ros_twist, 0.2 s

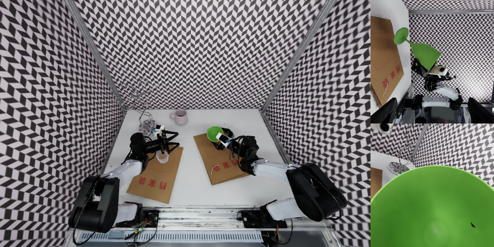R 372 -91 189, 68 73 -5, 63 -55 55, 76. L 313 117 224, 31 -95 0, 0 0 100, 93. Camera -42 66 798, 63 1 -78, 0 -100 -1

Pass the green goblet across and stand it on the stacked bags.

right_twist: {linear: {x: -0.009, y: -0.088, z: -0.022}, angular: {x: 0.37, y: 0.89, z: -0.64}}
right_gripper: {position: 0.065}
left_twist: {linear: {x: 0.002, y: 0.000, z: 0.001}, angular: {x: 0.00, y: -0.01, z: 0.01}}
left_gripper: {position: 0.094}
